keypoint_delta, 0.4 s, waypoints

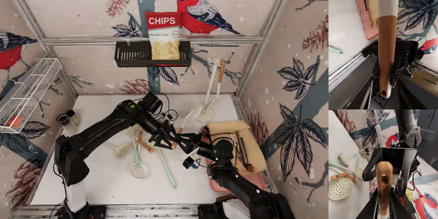R 51 617 356, -91 -12 39, 22 -95 22, 19. L 37 606 322, 77 46 -44, 54 -84 7, 45. Camera 874, 0 77 64, 100 0 0

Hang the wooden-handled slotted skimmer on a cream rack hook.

R518498494504482505496519497 L481490510503497500497504499
